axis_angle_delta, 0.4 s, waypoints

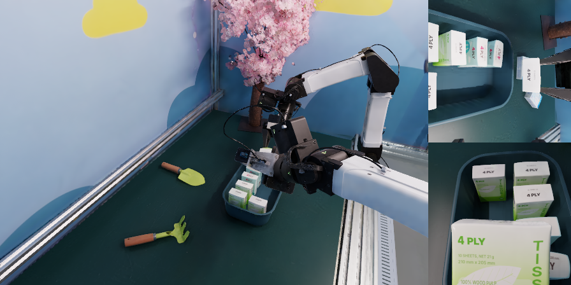R 311 -113 139, -1 79 -62, 100 -3 -6, 44. L 264 64 212, 44 -65 -62, 2 -69 73, 49. Camera 157 611 651, 38 -74 -56, -89 -46 0

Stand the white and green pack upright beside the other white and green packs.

right position: 0.1 10.3 2.2; rotation: 0.98 -0.21 0.03 13.4; gripper: 4.2
left position: 0.5 0.0 0.3; rotation: -0.60 -0.79 0.09 1.2; gripper: 5.0
